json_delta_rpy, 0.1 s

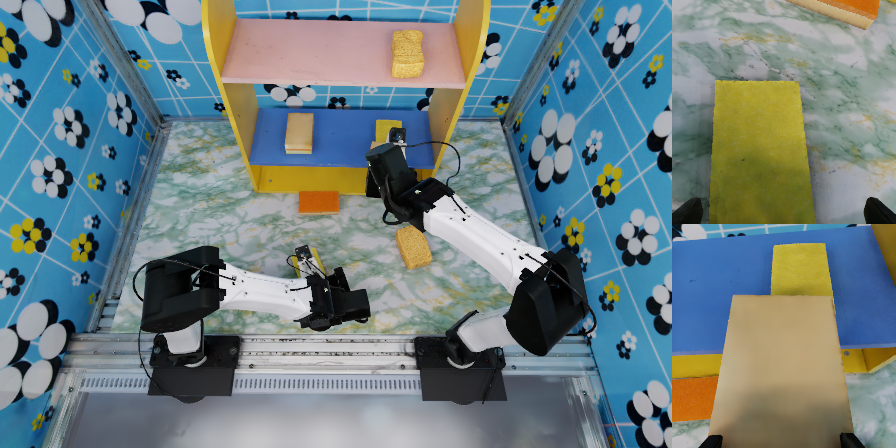R 362 -136 216, 78 1 -62, -5 -100 -7, 56. L 166 26 53, 69 9 -71, 28 -95 16, 93. Camera -151 -25 899, 49 1 -87, 0 -100 0

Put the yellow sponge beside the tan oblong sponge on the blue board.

{"right": {"position": {"x": -0.2, "y": 1.9, "z": 0.9}, "rotation": {"roll": 0.7, "pitch": -0.3, "yaw": 0.1}, "grip": 0.46}, "left": {"position": {"x": 0.3, "y": -0.2, "z": 0.3}}}
